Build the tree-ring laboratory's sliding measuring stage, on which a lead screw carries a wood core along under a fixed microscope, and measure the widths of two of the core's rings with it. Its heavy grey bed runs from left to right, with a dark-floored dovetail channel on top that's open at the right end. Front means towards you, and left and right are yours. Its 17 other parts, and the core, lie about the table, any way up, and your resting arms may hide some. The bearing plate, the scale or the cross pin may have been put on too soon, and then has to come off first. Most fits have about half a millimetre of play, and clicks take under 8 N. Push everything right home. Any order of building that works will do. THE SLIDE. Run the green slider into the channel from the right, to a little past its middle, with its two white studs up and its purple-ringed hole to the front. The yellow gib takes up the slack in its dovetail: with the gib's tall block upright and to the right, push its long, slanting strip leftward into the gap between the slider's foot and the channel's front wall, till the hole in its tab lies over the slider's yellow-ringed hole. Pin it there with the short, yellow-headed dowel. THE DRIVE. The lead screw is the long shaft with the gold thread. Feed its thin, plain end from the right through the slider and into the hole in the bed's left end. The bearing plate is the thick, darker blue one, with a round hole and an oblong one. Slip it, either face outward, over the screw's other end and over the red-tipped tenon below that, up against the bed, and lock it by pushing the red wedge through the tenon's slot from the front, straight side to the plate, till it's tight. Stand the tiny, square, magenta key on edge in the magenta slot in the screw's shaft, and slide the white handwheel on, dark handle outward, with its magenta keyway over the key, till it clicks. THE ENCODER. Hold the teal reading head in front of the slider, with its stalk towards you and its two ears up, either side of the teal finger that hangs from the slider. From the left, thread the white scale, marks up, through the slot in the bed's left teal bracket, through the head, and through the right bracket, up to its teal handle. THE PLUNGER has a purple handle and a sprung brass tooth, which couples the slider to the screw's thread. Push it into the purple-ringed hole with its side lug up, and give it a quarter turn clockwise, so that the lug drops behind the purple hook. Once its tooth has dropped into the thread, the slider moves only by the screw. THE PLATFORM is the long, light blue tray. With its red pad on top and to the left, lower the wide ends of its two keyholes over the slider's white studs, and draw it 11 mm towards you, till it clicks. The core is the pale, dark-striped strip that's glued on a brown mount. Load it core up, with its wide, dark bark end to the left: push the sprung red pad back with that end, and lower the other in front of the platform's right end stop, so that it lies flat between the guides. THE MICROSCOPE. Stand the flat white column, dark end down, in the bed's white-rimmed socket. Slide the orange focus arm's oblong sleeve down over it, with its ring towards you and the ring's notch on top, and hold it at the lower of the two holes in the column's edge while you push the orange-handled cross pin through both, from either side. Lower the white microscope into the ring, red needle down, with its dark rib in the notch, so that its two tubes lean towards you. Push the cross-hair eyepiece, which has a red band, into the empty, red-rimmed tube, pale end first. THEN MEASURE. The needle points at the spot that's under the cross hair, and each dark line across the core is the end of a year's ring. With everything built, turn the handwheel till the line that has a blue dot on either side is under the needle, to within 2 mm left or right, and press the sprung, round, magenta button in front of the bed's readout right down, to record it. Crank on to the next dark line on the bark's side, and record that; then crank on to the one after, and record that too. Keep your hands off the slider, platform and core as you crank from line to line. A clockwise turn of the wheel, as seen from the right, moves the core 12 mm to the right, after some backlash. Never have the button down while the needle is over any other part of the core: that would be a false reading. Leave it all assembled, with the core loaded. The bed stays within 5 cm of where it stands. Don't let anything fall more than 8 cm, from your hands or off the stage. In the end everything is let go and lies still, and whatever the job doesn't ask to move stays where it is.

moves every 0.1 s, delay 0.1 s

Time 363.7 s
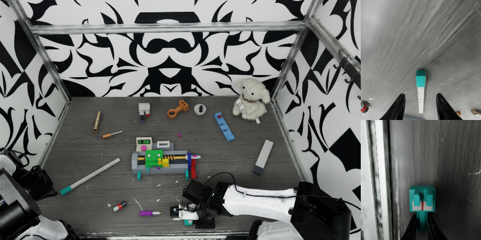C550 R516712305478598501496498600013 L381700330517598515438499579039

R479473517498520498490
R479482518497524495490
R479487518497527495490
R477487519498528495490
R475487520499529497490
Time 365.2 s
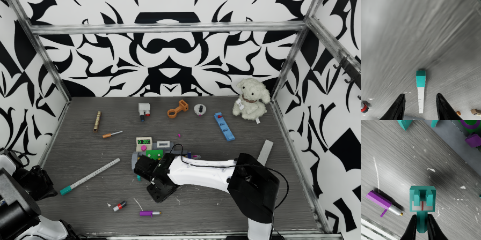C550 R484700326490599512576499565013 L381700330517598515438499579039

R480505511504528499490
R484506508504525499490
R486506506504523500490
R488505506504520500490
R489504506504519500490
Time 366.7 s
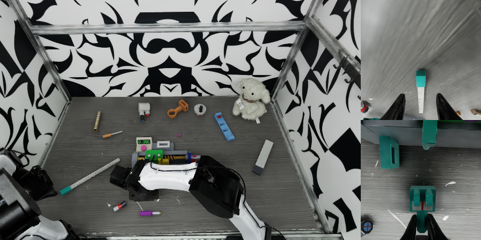C550 R468709329499598521600500505013 L381700330517598515438499579039

R500498517503502499490
R501498516503502499490
R502498515503502498490
R501498512503501498490
R500498510503501498490
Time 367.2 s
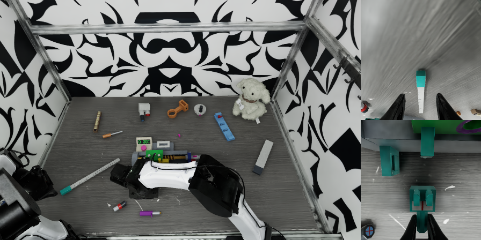C550 R467709331499598522600500504013 L381700330517598515438499579039

R501498509502500498490
R502498509502500498490
R502498508502500498490
R503499508
R502499505
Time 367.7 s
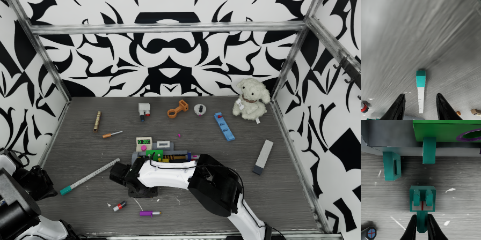C550 R467709332499597523600500503013 L381700330517598515438499579039

R502500503
hold
hold
hold
hold
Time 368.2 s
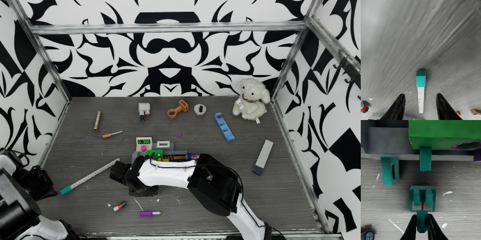C550 R468709333500597524600499503013 L381700330517598515438499579039

L501510502
L503517503
L503521504
L501521506
L498519508
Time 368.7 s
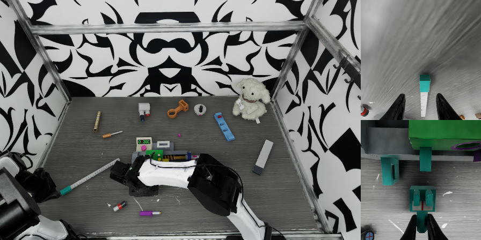C550 R468709333500597524600499503013 L382704329518597514439500579039

L498516508
L498514507
L498511506
L498511505
L499511505
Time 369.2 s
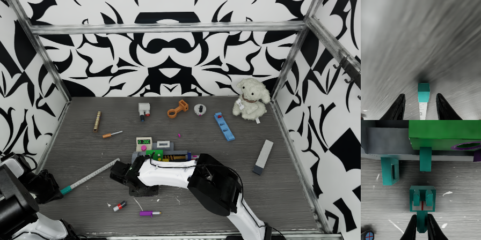C550 R468709333500597524600499503013 L383709331517598514439499579039

L500512505
L500511504
L499508504
L498506503
L498504503
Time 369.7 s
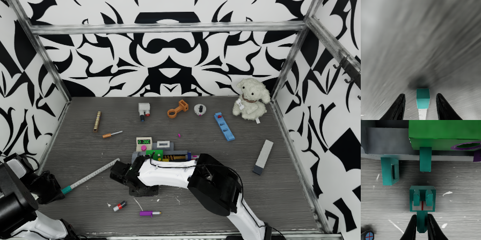C550 R468709333500597524600499503013 L383711331517598514439499579039

L499504502
L499504502
L499503502
L500502501
hold
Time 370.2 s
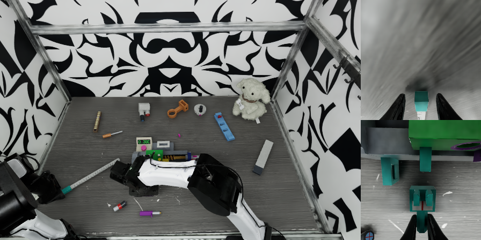C550 R468709333501597524600499503013 L383712332517598514438499579039

hold
hold
L500500500500501500468
L501500500500501500468
L501500500500501500484
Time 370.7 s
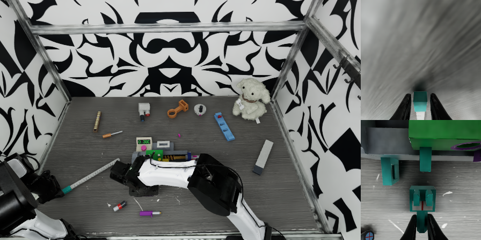C550 R468709333501597524600499503013 L382712332516598515438498579020

L500500500500501500490
L500500499500501500490
L500500499500501500490
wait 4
L501488500
L501476501
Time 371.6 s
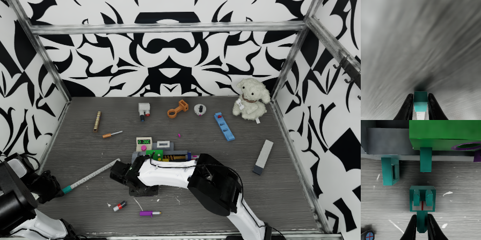C550 R468709333500597524600499503013 L383712332516598515439498579017

L505469507499501498490
L505464516500503498490
L511467524499505497490
L518470527497505495490
L520472528500507495490
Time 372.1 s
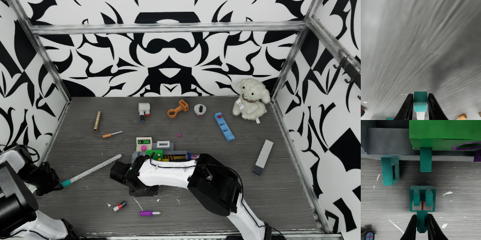C550 R468709333500597524600499503013 L384703337518598512444500583017

L518471528503508495490
L512468526509510497490
L508466526513513499490
L506472522514517501490
L505476518514520503490
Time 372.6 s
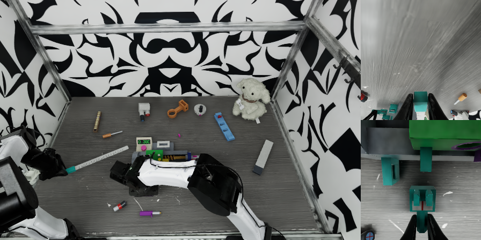C550 R468709333500597524600499503013 L389694347522596515456496590017

L503478516514522505490
L502478516515523506490
L500477517516524507490
L500477518517525507490
L499479518517525508490
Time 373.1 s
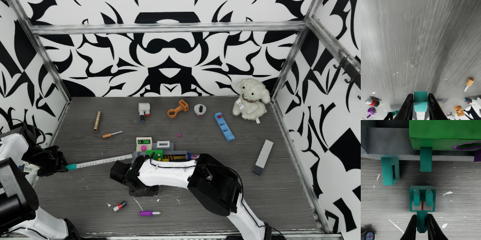C550 R468709333500597524600499503013 L390692349522596519481485597017

L499480517516524508490
L497492508510519506490
L496503500505514505490
L496514492499508503490
L497525485493504501490
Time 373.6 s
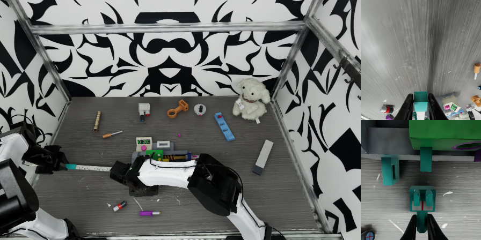C550 R468709333500597524600499503013 L390692349522595521506478597017

L496519489494501501490
L493519496493498500490
L492518502493495500490
L491520504492493500490
L491518506492491501490
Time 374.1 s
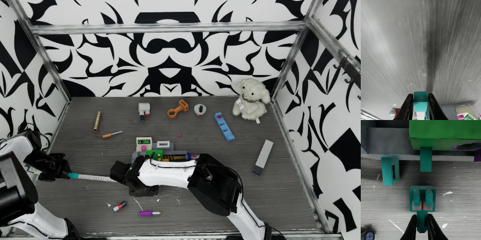C550 R468709333500597524600499503013 L391701344525596508508490599017

L491510508496492502490
L493506510497493502490
L494504510498493502490
L496504510498494502490
L496502509499495502490
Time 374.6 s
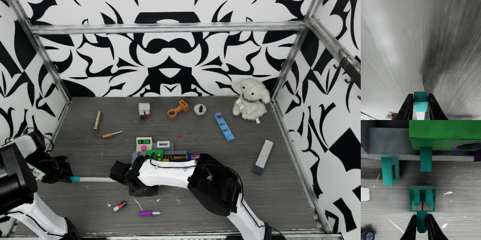C550 R468709333500597524600499503013 L390707344526597501501499600017

L499499509500496502490
L501497509501497502490
L504497509501497502490
L504497508501497501490
L501497506501497501490
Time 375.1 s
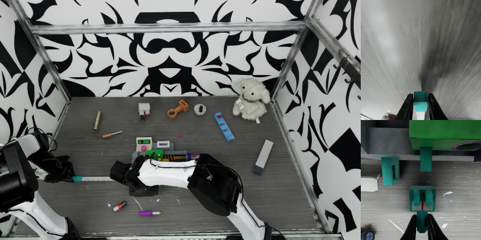C550 R468709333500597524600499503013 L391709345526597500499501600017

L499497505501497501490
L498497504
L498497504
L499497504
L499497504
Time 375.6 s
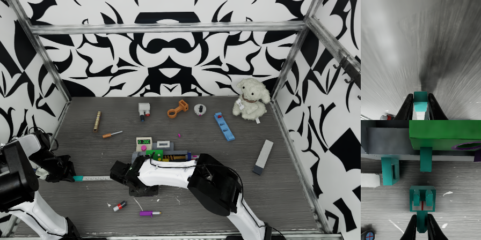C550 R468709333500597524600499503013 L392709345525597500498501600017

L499497503
L499497503
L499497503
L499497503
L499497502
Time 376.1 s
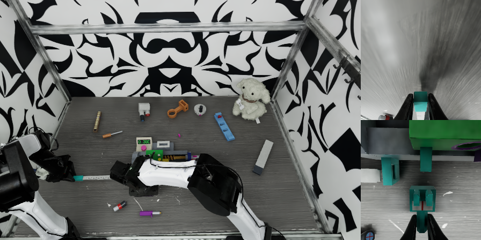C550 R468709333500597524600499503013 L392709345525597500496501600017

L498497502
L499497502
L499497502
L499498501
hold
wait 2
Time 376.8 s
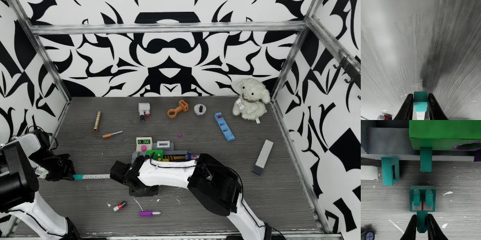C550 R468709333500597524600499503013 L391708346525597501496500600017

L502500499
L504500499501500501490
L504500500
L504501499
L503504496
L503505495
L503505495
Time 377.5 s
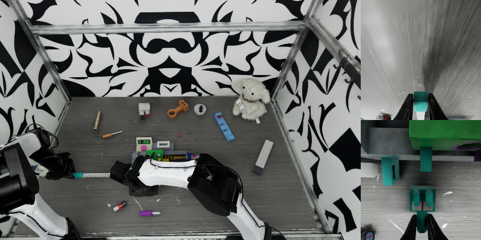C550 R468709333500597524600499503013 L392706347523597503497497600017

L503505495
L503505495
L502504496
L501502498
hold
hold
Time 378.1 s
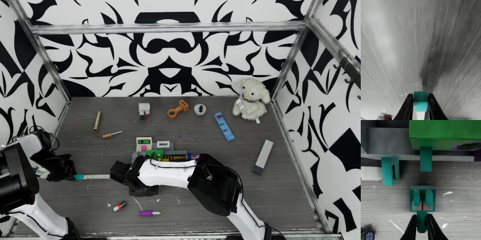C550 R468709333500597524600499503013 L393708346524597502496499600017

hold
L501500500
L502500500
L503499501
L503499501
L504499500
L504499500
L505499500
